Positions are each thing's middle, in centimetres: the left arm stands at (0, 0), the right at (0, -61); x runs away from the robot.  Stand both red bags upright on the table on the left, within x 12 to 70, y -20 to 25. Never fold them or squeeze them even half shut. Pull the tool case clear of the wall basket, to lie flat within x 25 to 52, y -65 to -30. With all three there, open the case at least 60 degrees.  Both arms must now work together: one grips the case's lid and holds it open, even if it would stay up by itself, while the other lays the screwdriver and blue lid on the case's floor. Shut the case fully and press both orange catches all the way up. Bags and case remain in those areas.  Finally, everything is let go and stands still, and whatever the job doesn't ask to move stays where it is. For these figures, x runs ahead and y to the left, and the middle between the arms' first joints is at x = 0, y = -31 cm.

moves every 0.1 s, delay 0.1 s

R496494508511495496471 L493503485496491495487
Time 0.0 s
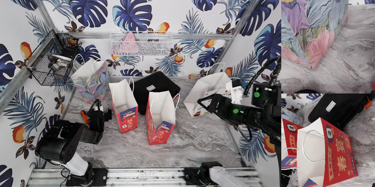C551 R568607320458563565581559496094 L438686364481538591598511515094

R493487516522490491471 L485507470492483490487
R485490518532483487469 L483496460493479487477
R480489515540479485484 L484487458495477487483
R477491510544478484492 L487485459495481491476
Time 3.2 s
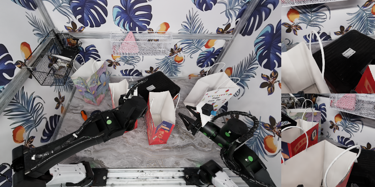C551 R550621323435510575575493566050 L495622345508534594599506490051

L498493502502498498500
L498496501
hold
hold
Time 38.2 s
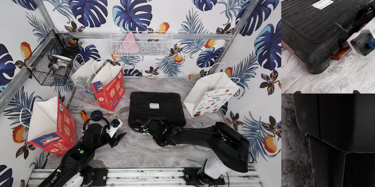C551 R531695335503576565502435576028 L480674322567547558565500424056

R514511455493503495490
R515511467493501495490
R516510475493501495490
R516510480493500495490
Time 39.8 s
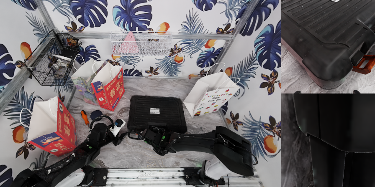C551 R530695327505576565504435576028 L482685327565550557566499425056

R501504498 L513504520505498497500
R501504498 L515500518504498497495
R501504498 L516497518503499498500
R501504498 L517486519505499497481
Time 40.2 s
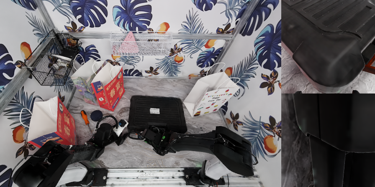C551 R530695327505576565504435576028 L485693329564553555567498425054

R501504498 L514479519507499496484
R501504498 L510480514506499497491
R501504498 L507485510505499497500
R501504498 L507486508504500497500
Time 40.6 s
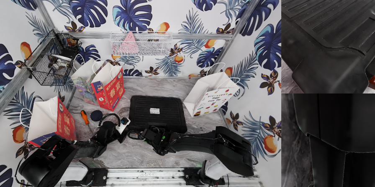C551 R530695327505576565504435576028 L487692332564552557567499426037

R501504498 L507486508504500497500
R501504498 L507486508504500497500
R501504498 L507486508504500497500
R501504498 L507486508504500497500
R501504498 L507486508504500497500
R501504498 L507486508504500497500
R501504498 L507486508504500497500
R492509489494494501490 L510475511509501494500
R483513480489488502490 L512464514515501490500
R479513479489486503490 L515462513514502490500
R474513476488485504490 L517460513513503489500
R475513476488485504490 L517452513510504487500
R475513476488485504490 L517444513507504485500
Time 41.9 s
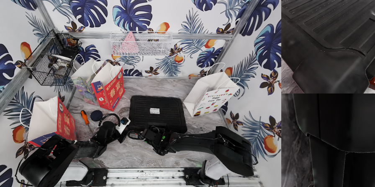C551 R530695327505576565504435576028 L487692332564551557567498426036

R475513476487484504490 L516433515503503483500
R475514476487484503490 L514427516500503483500
R475514475487484503490 L514423519497502482500
R474514475487484503490 L512422521496501482500
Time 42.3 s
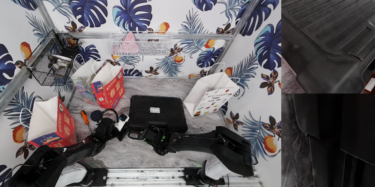C551 R530695327505576565504435576028 L487685333567552553568488427036

R474514475487484503490 L511424525496499482500
R474514475487483503490 L511425529496497482500
R474514475487483503490 L511427533496495483500
R474514475487483503490 L510427537495493483500
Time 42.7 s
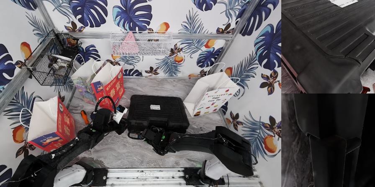C551 R530695327505576565504435576028 L487674335570555546568469433037

R474513475487483503490 L510431542495492484500
R474513474487482503490 L510437544494491485500
R474513474488482503490 L509446546493490487500
R473513473488481502490 L509454546492490489500
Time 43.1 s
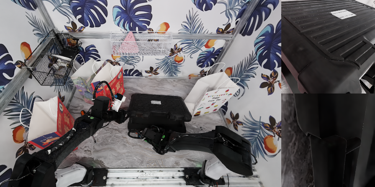C551 R530695328505576565505435576028 L488660343573554542568452444037

R475512474489482502490 L508462546492490491500
R476512475489483501490 L508469545492490493500
R478511476490484501490 L508477541494491494500
R480511478491485501490 L508484535495493496500
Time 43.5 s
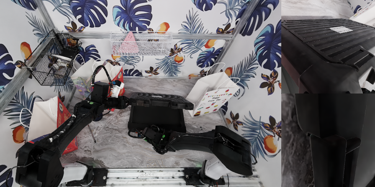C551 R530695328505576565506435576028 L489648355574551544568441455037

R479511477491485501490 L506496523496496498500
R479511477490485501490 L505503514497498499500
R479511477490485501490 L505508507
R479511477490485501490 L505509505
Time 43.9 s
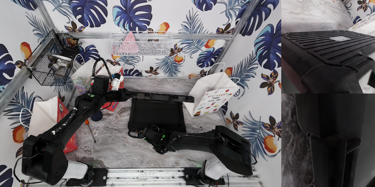C551 R530695328505576565506435576028 L490643361573550547568439459037

R479511477491485501490 L505509505
R479511477491484501490 L505509505
R479511477490485501490 L505509505
R479511477490485501490 L505509505
R490505487496492500490 L504508500497501501508
R502499497501499499490 L503507495497503501508
R501499497501499499514 L492503489496501501510
R501500496500499499513 L481497484494498502506
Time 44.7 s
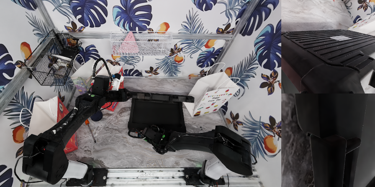C551 R530695328505576565506435576028 L490644361573551546568438460045

R500500495500498499522 L461494482493489503510
R501500496500499499511 L444491483493480505507
R510494486498499494506 L430507486492471511506
R518488476496499490500 L424526488489464515500
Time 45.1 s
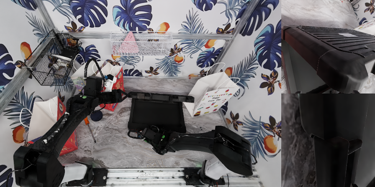C551 R530695327505576564505435576049 L479641358566554552573439470056

R520467476495498490507 L420549489487460522500
R519446483496497494507 L416559489486459527500
R524431496496498497516 L414558488486459532500
R530425506496499497512 L411553487487459535500
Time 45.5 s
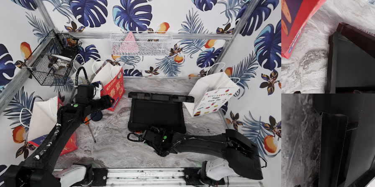C551 R532686322507578562499438578059 L457654354533571562588453505057

R535425513495499496518 L414547486487461538500
R537427515495498495512 L416543484486464540500
R532427520497496496519 L426542484484470540500
R528426525499495498513 L435541481483476538500
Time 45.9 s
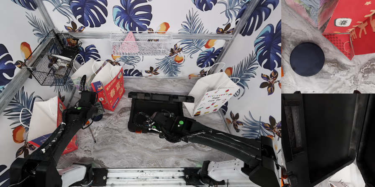C551 R538660329505579562503438579082 L436670351487583555591488540057

R529435534502497499509 L450533481485483531500
R531446540504498499500 L461524482488488525500
R528469534503499497500 L474510489493492517500
R522484528501499496500 L483502494497495511500
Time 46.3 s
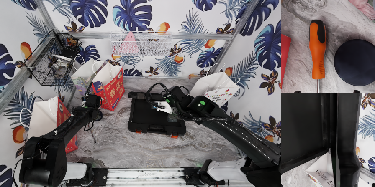C551 R547638343504575566508434575093 L423682346458583537583519552057

R511494515500498497500 L488498497499496507500
R503495507501497498500 L491497497500497506500
R500494502501497500500 L493498497499497505500
R500493501 L493498497499498505500
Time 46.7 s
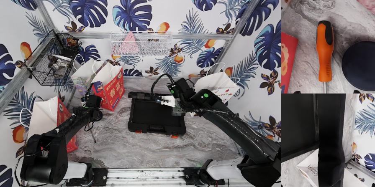C551 R551637348507576565505435576093 L421682346453581535581524553057

R500493501 L494499496499498504500
R500493501 L496500497
R500494501 L498501497
R500495501 L499502497
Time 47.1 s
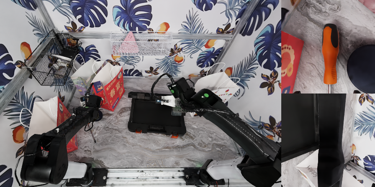C551 R550637348506576565504435576093 L420682346450579535579526555057

R501496500 L500502497
R501496500 L501502498
R501497500 L501502498
R501497499 L501501499
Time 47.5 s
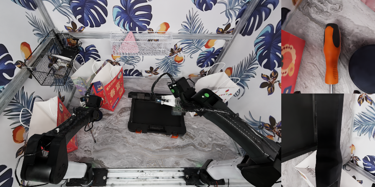C551 R550636348506576565504435576093 L419682345449579534579527555057

R501498499
R501498499
hold
hold
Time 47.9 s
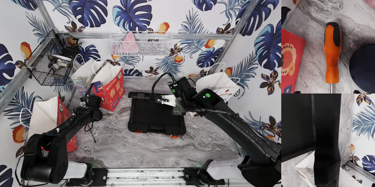C551 R550636348505575566504434575093 L419682345449579534579528555057

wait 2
R498505508502499501500 L497507511503502499495
R495509517503498502500 L493514522507504499495
R496518522502498501500 L486527522505504499493
R497526523 L480534520503503499493
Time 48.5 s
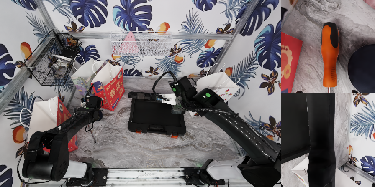C551 R550636351504573568506432573093 L418686346449579534580528554053

R499535520497498498500 L481528520503502499493
R500542517493497496500 L484520521505502499495
R500533522491497496495 L487514519505502499500
R500521528490497497495 L487514515504501499500
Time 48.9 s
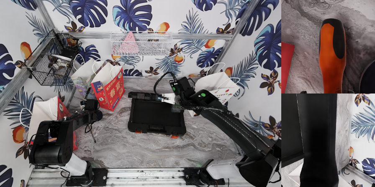C551 R552643357505574567505433574092 L413697348449580532579529554044

R500508534490498498493 L491510511503501499500
R500500534490498499493 L495504509503502499500
R501500532489498499493 L498499508503502499500
R501500536491499499493 L498498507503502499500
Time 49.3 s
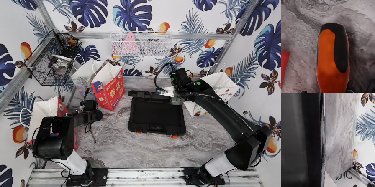C551 R553644367505580560504440580083 L410700350450580532580529554044

R501498542495500500493 L498498506
R501496543498501501493 L498498505
R499499530500500500493 L498499504
R498503518500500500493 L499499503
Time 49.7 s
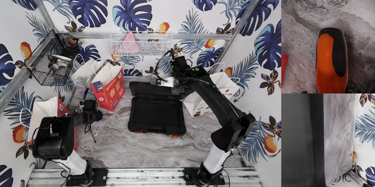C551 R553640378504583555506444583073 L410700351450580534580527553044

R498508507499499499493 L500499502
R497508506499499499493
R497507507500499499493
R498506508500500499493
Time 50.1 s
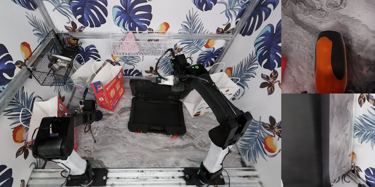C551 R553640379504584555506445583063 L410700352451580535581527553044

R498505508500500500493
R498504507501500500493
R499502505501500500493
R499500503501500500493
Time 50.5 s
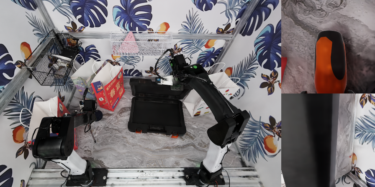C551 R553642381504584554505446584054 L410700352451580535581527553044

R499500503501500500493
R499499503502500500493
R499499503502500500493
R500499502501500500493
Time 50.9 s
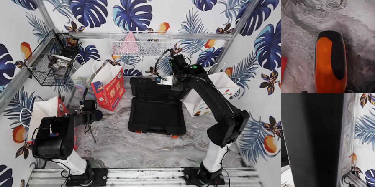C551 R553642381505584554505446584044 L410700352451580535581527553044

R499499501501500500493
R499499501501500500495
R499499501501500500495
R500499501501500500506
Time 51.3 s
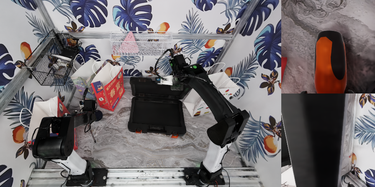C551 R553642381505584554505446584043 L410700352451580535581527553044

hold
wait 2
L500499500500499500460
L500499500500499500460
L500499500500500501475
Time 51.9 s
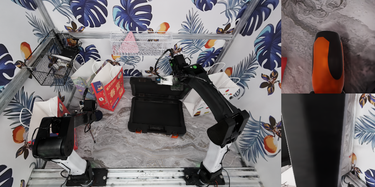C551 R553642381505584554505446584043 L410700352451580535581526553026

L500499500500500501475
L500499500500499500475
L501492490495499500490
L503485479491499500490
L513466481492504499490
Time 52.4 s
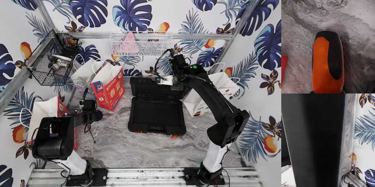C551 R553642381505584554505446584043 L410700350451581533580528553026

L521449490497509498490
L543444499502520496490
L561450501503530495490
L580471494499540493490
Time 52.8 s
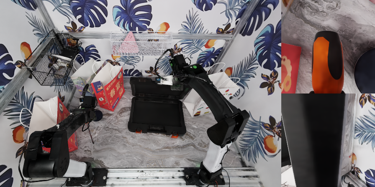C551 R553642381505584554505446584043 L418685347456581537586527544026

L589486491497546493490
L594494491496549492490
L596498492496550492490
L598500494496550492490
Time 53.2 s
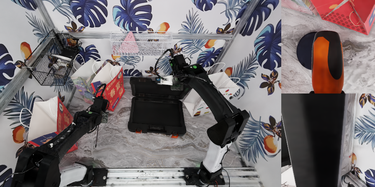C551 R553642381505584554505446584043 L445678345482584551598520501026

L600498498498550492490
L602497504499550491490
L604494509500550490490
L604493511500550489490
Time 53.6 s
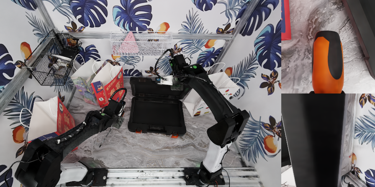C551 R553642381505584554505446584043 L473681342510589545588513454026

L605493510500550488490
L603494508500550488490
L601495505499550488490
L599493505499547488490
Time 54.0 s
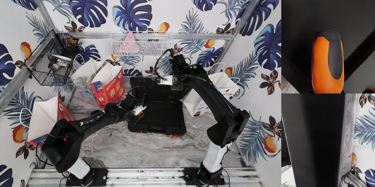C551 R553642381505584554505446584043 L501682345534589530559505419026

L595493505499544488490
L586496505500538489490
L578500504500532489490
L561508500500524491490
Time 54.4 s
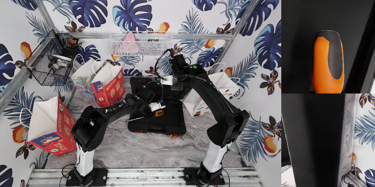C551 R553642381505584554505446584043 L528682351550586515525502403026

L549514498500518492490
L536521494499512494490
L532524495499509494490
L529525496499507495490
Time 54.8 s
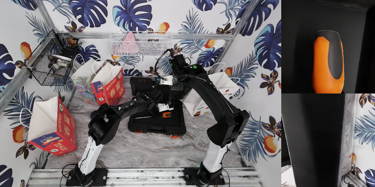C551 R553642381505584554505446584043 L540689352552585507512501401026

L529523497499507494490
L525512498500506493490
L521502498501505493490
L518496498501505493490
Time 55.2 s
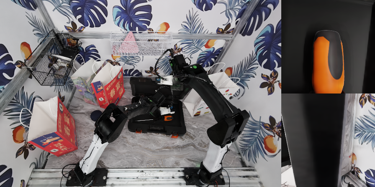C551 R553642381505584554505446584043 L543697351551586504509499400026

L517497498501505493490
L516497498501505493490
L516497498501504494490
L514497498500504495490
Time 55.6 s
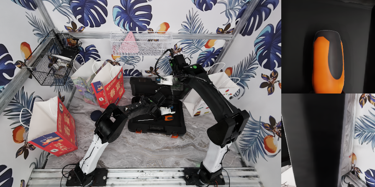C551 R553642381505584554505446584043 L544697351553585505509500400026

L510498498500503496490
L506497499500502497490
hold
hold
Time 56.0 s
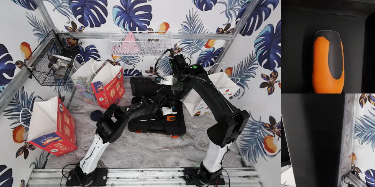C551 R553642381505584554505446584043 L547696351557582503505500400026

L498501500
L498501500
L498501500
L498501500
L498501500
L498501500
L498501500
L498501500
L498501500
L498501500
L498500500
hold
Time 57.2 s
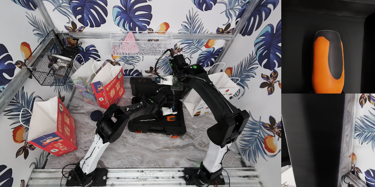C551 R553642381505584554505446584043 L547696351557582503505500400026

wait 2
R500499500 L499499501500500500521
R500500499 L500499501500500500521
L493491501500500501518
L486483501501499503500
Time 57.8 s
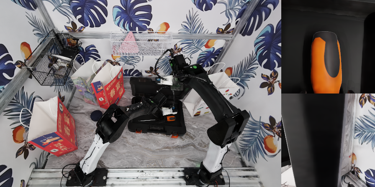C551 R553642381505584555505445584043 L547696351557582503505500400045

L475468514506494503508
L464454528512489502508
L443466533511482506537
L427486531508476510533
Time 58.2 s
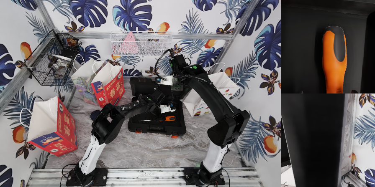C551 R553642381505584555505445583043 L542689354556582510510505401060

L415502515496473512525
L410507503486472512508
L412492490480471509505
L415478481477471506500
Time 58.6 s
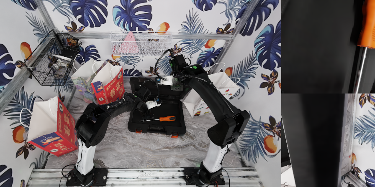C551 R553642381505584555505445583043 L517688359544588519534504406092

L419470472480471505500
L423469466482471505500
L422477466491469507500
L420483470499468510500
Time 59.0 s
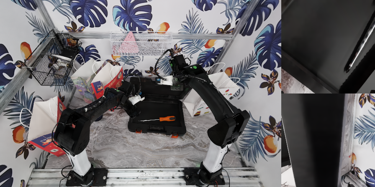C551 R553642381505584555505445583043 L492677355536591519560493420093

L416493477510465512500
L414498488518463514500
L418505497524461511500
L422507506528459508500
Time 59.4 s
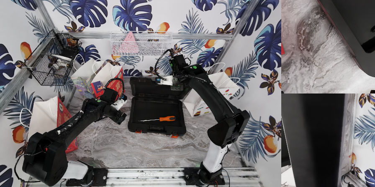C551 R553642381505584555505445583043 L468675345519591536582506443093

L427511509526458500500
L431511511523457494500
L437507517518459488500
L443503521514461484500
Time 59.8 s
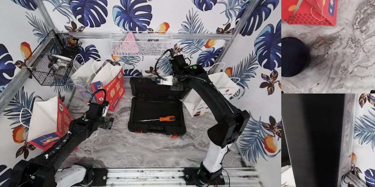C551 R553642381505584555505445583043 L446682342499583556597514481093

L456500520511469486500
L467502514507477488500
L483504507503487492500
L491504504502493495500
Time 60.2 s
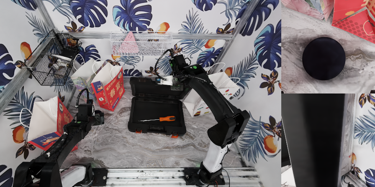C551 R553642381505584555505445583043 L431683347490578562599503513093

L497503502501496498500
L498503501500497499500
L497503500
L497503500
